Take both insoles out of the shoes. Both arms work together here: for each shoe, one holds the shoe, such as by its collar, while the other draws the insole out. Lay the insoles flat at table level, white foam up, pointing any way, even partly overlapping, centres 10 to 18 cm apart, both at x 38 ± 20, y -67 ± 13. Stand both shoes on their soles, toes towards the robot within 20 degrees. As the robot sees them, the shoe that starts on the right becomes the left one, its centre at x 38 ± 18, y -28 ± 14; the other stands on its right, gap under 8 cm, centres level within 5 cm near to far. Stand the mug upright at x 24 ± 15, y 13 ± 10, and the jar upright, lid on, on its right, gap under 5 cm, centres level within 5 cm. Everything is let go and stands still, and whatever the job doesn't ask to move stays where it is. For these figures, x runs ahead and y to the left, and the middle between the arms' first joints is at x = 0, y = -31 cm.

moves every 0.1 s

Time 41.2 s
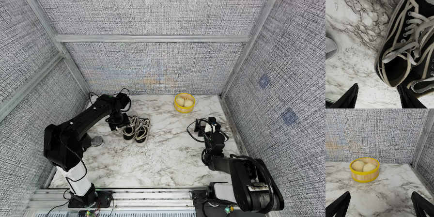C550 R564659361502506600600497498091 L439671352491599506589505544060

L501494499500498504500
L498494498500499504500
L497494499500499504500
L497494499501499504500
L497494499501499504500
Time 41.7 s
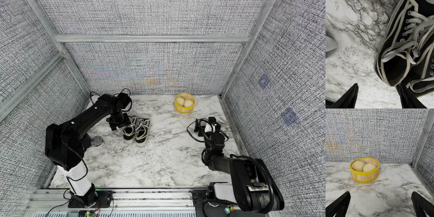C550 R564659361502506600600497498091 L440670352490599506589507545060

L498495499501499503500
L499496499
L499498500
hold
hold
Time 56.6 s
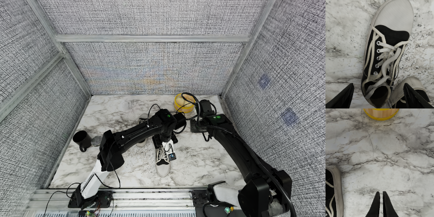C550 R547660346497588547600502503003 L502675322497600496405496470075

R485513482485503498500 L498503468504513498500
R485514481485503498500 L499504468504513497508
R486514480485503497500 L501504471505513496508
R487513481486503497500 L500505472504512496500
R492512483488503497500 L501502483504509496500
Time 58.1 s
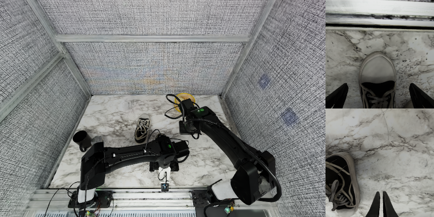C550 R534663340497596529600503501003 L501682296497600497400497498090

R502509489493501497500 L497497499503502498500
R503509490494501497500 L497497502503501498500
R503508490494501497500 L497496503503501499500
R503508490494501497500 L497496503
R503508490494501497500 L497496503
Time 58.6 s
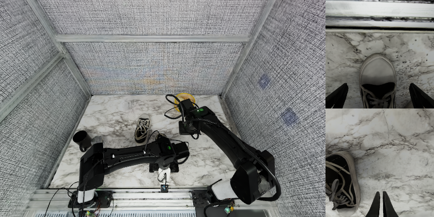C550 R534663340498596527600502500003 L501682296498600498400498499090

R503508492495500497500 L497496503
R502506494496500497500 L498497502
R502503497
R502501498
hold
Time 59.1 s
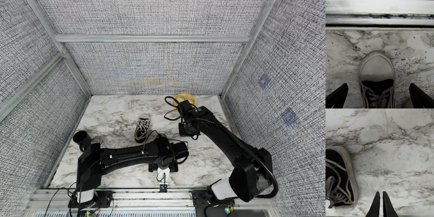C550 R534665337500598522600500500003 L500681296498600500400498500090

hold
hold
hold
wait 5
R488502501 L502512498499498500500
R477504501498499501500 L503523497499496500500
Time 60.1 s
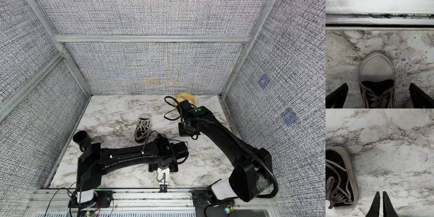C550 R533664338500597523600499501003 L500682296498600500400498500090

R467507501 L503531496499496500500
R465510501496500500500 L505535497499496499500
R466510499496501500500 L506534498500497499500
R467509500496501500500 L506534499
R468509499496502500500 L506531499
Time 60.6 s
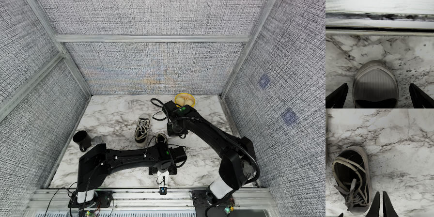C550 R518667339499598520600500504003 L500691295499600500400499499090

R468509499496502500500 L505528500
R470510498495502499500 L504521500
R474509497495501499500 L503516500
R480509497495501499500 L501512499499498502500
R489507496496501499500 L500511499498498502500
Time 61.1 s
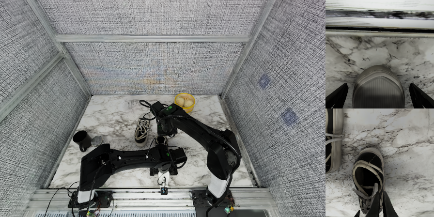C550 R506669340499598518600500504003 L501695296501600501400501498090

R491506495496501499500 L499512498498498503500
R491506495496501499500 L499512498498498503500
R490506495496501500500 L500509499499498502500
R490508495496500500500 L501504499
R491508495496500499500 L502499499
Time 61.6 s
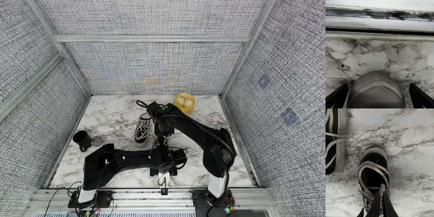C550 R503670340499599517600500504003 L501698295498600500400498497090

R490507495496500500500 L502499499
R490507495496500500500 L501499499
R494506495496500500500
R497506495497500500500 L500499500499500500491
R498506495497500500500 L500499500499500500491
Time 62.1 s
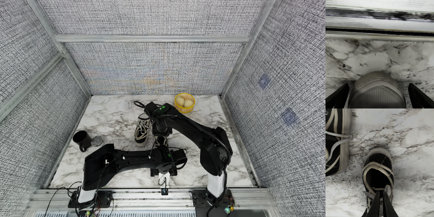C550 R500670340499599516600500504003 L501698295499600500400499496085

R499506495497500500500 L500499500499500500482
R499506495497500499500 L500499500500500500482
R499506495497500499500 L500499500500500500482
R499505495497500499500 L500499500500500500491
R500504496 L500499500500500500491
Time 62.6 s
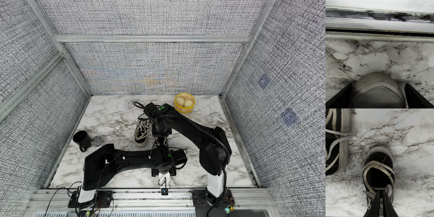C550 R500671339500599515600500504003 L501698295499600500400499496077

R500502498 L500499500500500500491
hold
hold
hold
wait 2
R499507500493501500500
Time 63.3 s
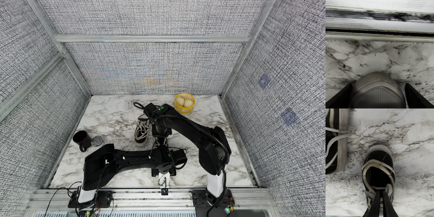C550 R500672339500599513600499504003 L501698295499600500400499496077

R498515500485502500500
R498526500483503500500
R502534498483503500500
R505538495489502500500
R503538496494500501500
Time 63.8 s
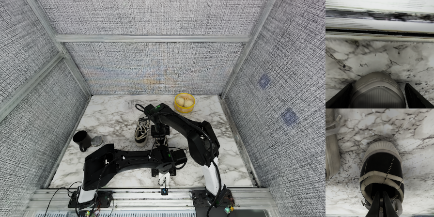C550 R499683338502600496600498500003 L501698295499600500400499496077

R502529497
R500525502499499501513
R499522505501499502513
R501521504501499501523
R502520502500499501517
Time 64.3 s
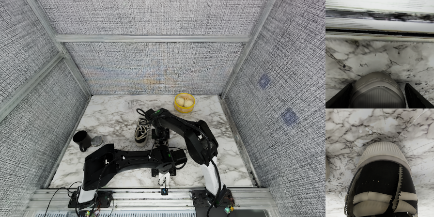C550 R498691338501600495600499500027 L501698295499600500400499496077

R502518502500499501522
R503518501500499500513
R504519501499499500507
R504520500
R505519500
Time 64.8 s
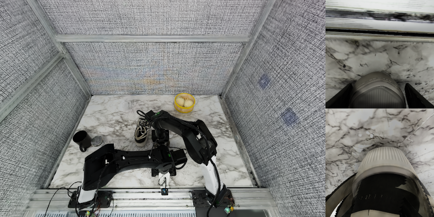C550 R498695338500600495600500500044 L501698295499600500400498496077

R505519499
R505518499
R506518499
R505518499
R506518498
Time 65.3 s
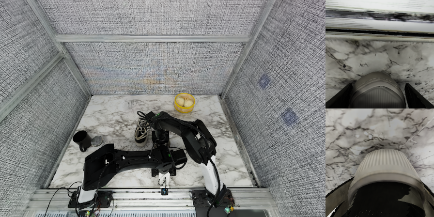C550 R498697338500600495600500501044 L501698295498600499400498496077

R506517498
R506516498
R505515498
R505515498499500499460
R506515499499500499460
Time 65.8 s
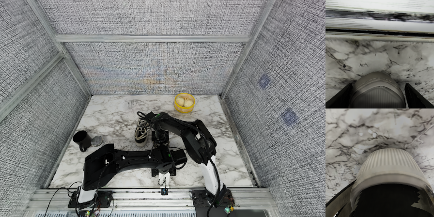C550 R498698338499600495600501501012 L501698295498600499400498496077

R508514500499500497476
R504512500
R504512500
R503512499
R503512499
R503512499
R503512499
R503512499
R503512499
R503512499
R503512499
R503512499
R503512499
R503512499
R503512499
R503512499
R503512499
R503505499499500499514
R503499499499500499508
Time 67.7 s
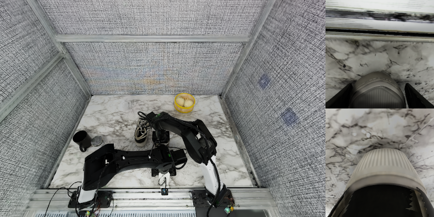C550 R498698338499600494600501501002 L501698295498600499400498496077

R503494499499500498511
R506490501500500497500
R505489500500500497521
R506488500500500497517
R504489500500500498526
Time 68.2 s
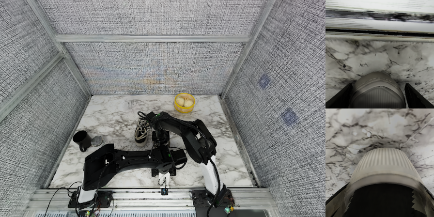C550 R498698338499600494600501501033 L501698295498600499400498496077

R503490501500500499518
R502495501500500499511
R502499501
R502502501
R502504501
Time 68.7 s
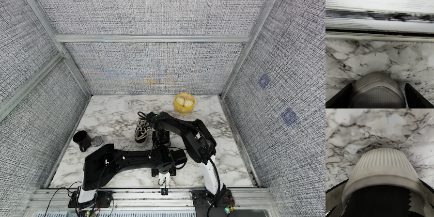C550 R499698338500600494600500501047 L501698295498600499400498496077

R501505501
R502508501
R502511501
R503514500
R502513500
R502511500
R502511500
R502511500
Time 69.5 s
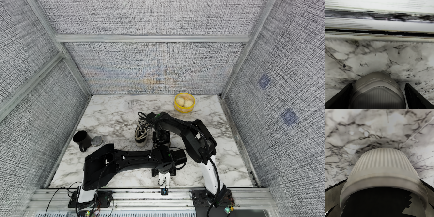C550 R499698337500600494600500501047 L501698295498600499400498496077

R502511500500500499460
R502511500500500499460
R505512500500501498470
R502509502500501499493
R502508501500501499494
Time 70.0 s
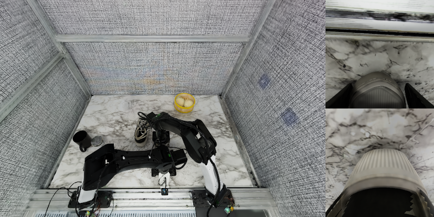C550 R499698338500600494600501502007 L501698295498600499400498496077

R502509500500501499494
R502509500
R502509500
R502509500
R502509500
R502509500
R502509500
R502508500
R502509500
R502509500
R502509500
R502509500
R502509500
R502509500
R502509500
R502499500504501499494
R501489499508501499494
R501480499512502499494
R501471501516502499494
R501463501519502499494
R499455500522502501494
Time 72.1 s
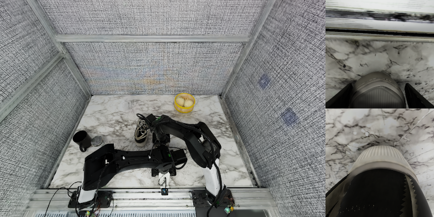C550 R499696337502600507600498502007 L501698295498600499400498496077

R499451503522501502494
R498451506521501502494
R498454517519501502494
R500455527518502502494
R501454539518502502494
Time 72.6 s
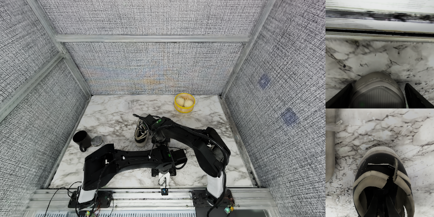C550 R499687338502597522600497503007 L501698295498600499400498496077

R498449548520501503494
R500453545518501503494
R502453549521501501494
R500452551523500501494
R499446550527500501494
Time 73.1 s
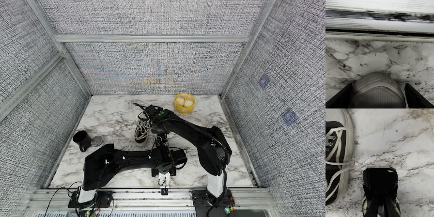C550 R499676351500593537600499501007 L501698295498600500400498496077

R499443549529500501494
R500438543531500501494
R500428540532500501494
R500434531527501503494
R500422527528501504494
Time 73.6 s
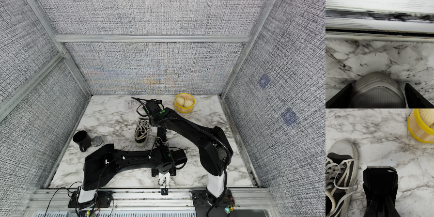C550 R498667365502580559600495503007 L501698295498600500400498496077

R500431520523501505494
R500420521527501505494
R500430516523501505494
R500417518526501505494
R500427514522501506494
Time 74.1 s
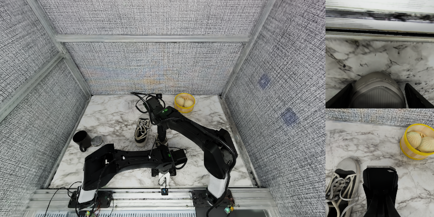C550 R498655370502569572600494503007 L501698295498600500400498496077

R500415515525501506494
R501425511522501506494
R501434508518501506494
R501446504515501506494
R501453502512501505494
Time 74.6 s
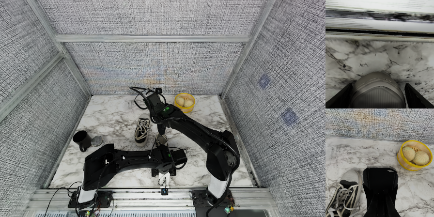C550 R498646374501561579600494503007 L501698295498600500400498496077

R502455501511501505494
R501456500511501506494
R501459500510501506494
R500470500507501505494
R500486501504501502494
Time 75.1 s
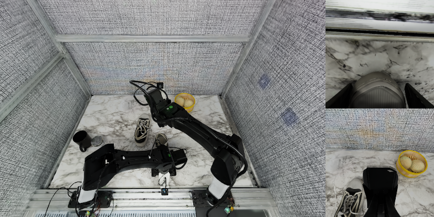C550 R498633374499552585600500501007 L501698295498600500400498496077

R499502501
R499510500
R499510500
R500510500
R500510500
R500510500
R500510500
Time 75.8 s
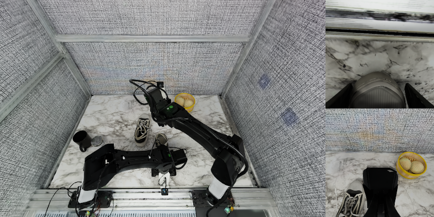C550 R498633374499551586600500501007 L501698295498600500400498496077

R499508500
R499506501
R499505501
R499504500
R500502500
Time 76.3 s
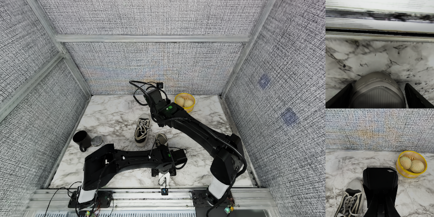C550 R498634374500552585600499501007 L501698295498600500400498496077

hold
hold
R513494504503498501494 L500500500500500500504
R526488508508497501494
R536479510512496502494
R530465510513497504494
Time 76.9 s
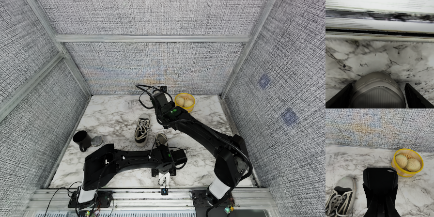C550 R507640376501552585600494502007 L501698295498600500400498496077

R528455511516497506494 L500500500500500500514
R528459511517496506494 L500500500500500500513
R536469510516496504494 L500500500500500500510
R528473509513497504494
R526471509514498504494 L500489500
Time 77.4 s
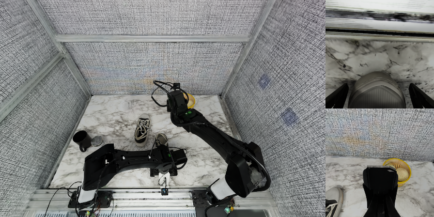C550 R520635380501542591600496501007 L501698295498600499400498496089

R527471509516498504494 L500479500
R536474509516499503494 L501469501
R530473508514500503494 L503471501
R529470508515500504494 L499473501500498499500
R529470508516499504494 L495478501500496501500
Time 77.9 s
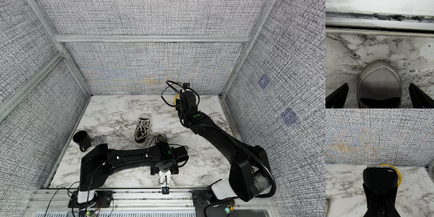C550 R533635384503533594600496498007 L502689295500600500400500496089

R537473508517499503494 L493477501499494502500
R531472507515500503494 L497480501500495501500
R528470506516499502494 L495484503500491500500
R528468507517498502494 L492488505500487500500
R535471507518498502494 L490489508500483500500
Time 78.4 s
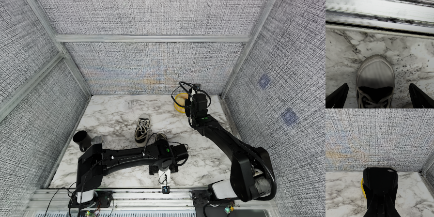C550 R548635387507524597600497494007 L500684295499600500401499488089

R529472505516499502494 L491492507500486501500
R527471506516499501494 L490494507500485501500
R527471507517498501494 L489495506500484501500
R534475509517498500494 L488495508500482501500
R529481507513499500494 L489496507500485501500
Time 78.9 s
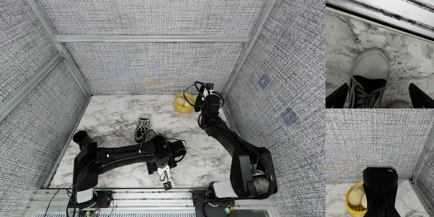C550 R564631390512511599599499488007 L498681298500600500404500471089

R526486509513498499494 L488497506499484501494
R526486510513498499494 L487498506499483502494
R533487512515498499494 L486497507499481502500
R526486508512499499494 L489497505500485501500
R523487511513498499494 L489497505500485501500
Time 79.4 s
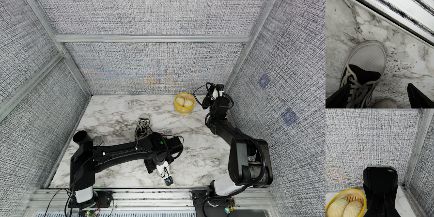C550 R577633394516502599599500484007 L495679299500600500411500455084

R523487514515498498494 L487497505500483501500
R527490518516498498494 L487497508500481501500
R532492523517499498494 L485496509500479502495
R528484526520499497494 L486496508500479502495
R523478527522498497494 L486496507500480502500
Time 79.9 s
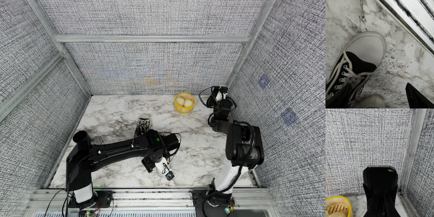C550 R589641403518493598598500482007 L492677302500600500422500437080

R520481528522498497494 L486496508500480501500
R519485529521498497494 L485496508500480501500
R518489530520498497494 L485497508500479501500
R512486519516498497494 L489498506500484501500
R513488519516498497494 L489498506500484502495
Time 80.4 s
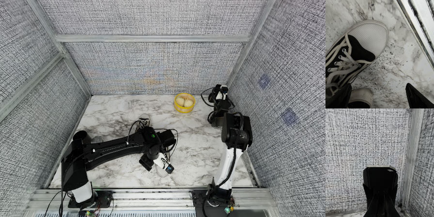C550 R597646416518478596598500481007 L489675304500600500437500422079

R514489521517498497494 L489498506500483502495
R518495529518499497494 L487497507500481501500
R514499519513499499494 L490497506500485501500
R509504503508498499494 L488496508500482501500
R506504489505498500494 L486495509500478501500
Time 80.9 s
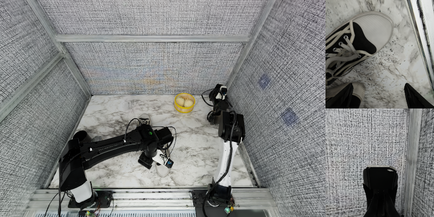C550 R601650424518467593598500481007 L486674306499600500453499412075

R502502474502498500494 L485495510500476501494
R499510464497498501494 L485494510500476501494
R495507460495498501494 L487496508500478501500
R493486459497498501494 L488498508500479501500
R493483459496498501494 L488499509501479501500
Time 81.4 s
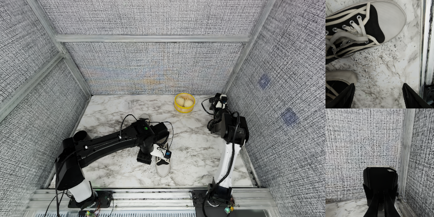C550 R600661410519479596598501480007 L482671309499600500477500403070

R494487460494498501494 L488499509501479501500
R494492461492498501494 L488500509502479501500
R494498462490498502494 L489501510502479501500
R494502464490498502494 L489501511502479501500
R494508466488498502494 L490501513503478501495
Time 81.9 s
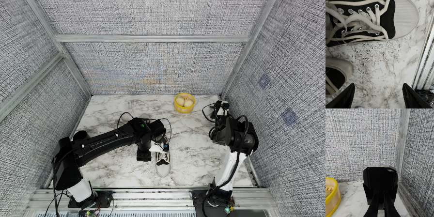C550 R597664394520493598598501480007 L480671311499600500498500400070

R495514468487498502494 L489502514503478502495
R495515471487498502494 L490502513504479502500
R496520474488498502494 L489502514504479502500
R496525475488498502494 L489502515504478502500
R496524479490498501494 L489502515504480502500
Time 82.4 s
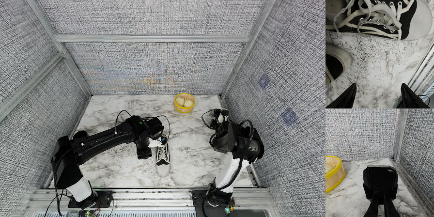C550 R595676381520513597598502480007 L477671315499600500524500403066

R496526481491498501494 L489501517505478502500
R497526484492498501494 L488502518505476502500
R498520488494498501494 L490501516505480502500
R498523489494498501514 L489502517506478502495
R498524489493498501500 L489502518506476502495
